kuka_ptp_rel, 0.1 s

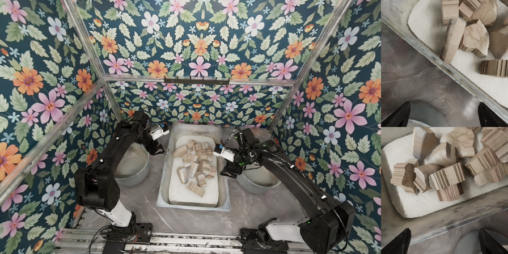R joints 26 77 75 -64 -19 -38, 249 -126 221, 17 45 -88, 93 -37 -1, 79. L joints -4 92 85 -62 24 43, 354 213 211, 27 -41 -87, -80 -60 3, 79. Camera -118 34 865, 69 2 -72, 4 -100 1

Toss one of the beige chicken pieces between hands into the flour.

R: PTP_REL {A1 0.28, A2 0.47, A3 0.53, A4 -0.29, A5 -0.19, A6 -0.19}
R: GRIP(80.2)
L: PTP_REL {A1 -1.40, A2 1.63, A3 2.14, A4 -0.91, A5 -0.03, A6 0.94}
L: GRIP(80.2)
